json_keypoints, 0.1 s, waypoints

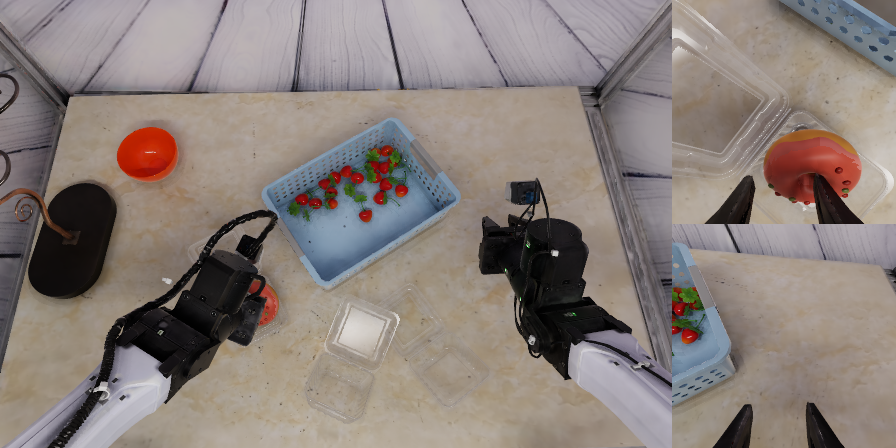R 412 -268 110, 81 -2 -58, 3 -100 7, 35. L 305 156 63, 43 -8 -90, -38 -92 -10, 42. Camera 156 7 761, 37 -1 -93, -2 -100 0
{"right": {"points": [314.5, -265.7, 179.8, 411.4, -240.5, 108.3, 413.0, -295.1, 112.2]}, "left": {"points": [254.0, 165.7, 171.5, 293.3, 128.0, 60.3, 316.7, 184.8, 66.4]}}

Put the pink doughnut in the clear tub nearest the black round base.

{"right": {"points": [319.3, -250.4, 186.4, 411.9, -226.4, 108.9, 413.4, -281.0, 113.1]}, "left": {"points": [255.1, 169.2, 193.7, 291.5, 130.8, 81.7, 318.2, 185.3, 88.3]}}
